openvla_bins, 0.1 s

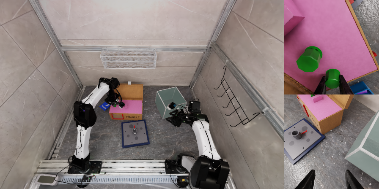R 186 150 798, -62 6 79, 61 -60 52, 50. L -225 79 946, 0 64 77, -58 63 -52, 21. Camera 905, 1 -65 -76

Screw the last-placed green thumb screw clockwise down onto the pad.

128 128 128 128 128 128 133 128 128 128 128 128 127 39
